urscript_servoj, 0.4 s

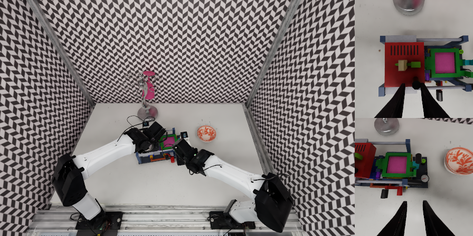R joints 48 78 53 -31 21 30, 274 -90 129, 61 14 -78, 20 -98 -2, 32. L joints -45 97 79 -54 -23 -51, 315 86 138, 47 7 -88, 17 -99 2, 30. Camera -107 -60 880, 63 0 -77, 0 -100 -1
servoj([0.8401, 1.3641, 0.9317, -0.5473, 0.3646, 0.5317]) # right
rq_move(164) # right
servoj([-0.7783, 1.6910, 1.3866, -0.9414, -0.3929, -0.8843]) # left
rq_move(171) # left

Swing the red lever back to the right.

servoj([1.0376, 1.5244, 1.0371, -0.5713, 0.5216, 0.7451]) # right
rq_move(161) # right
servoj([-0.7154, 1.4659, 1.3033, -1.0722, -0.3814, -0.8217]) # left
rq_move(174) # left
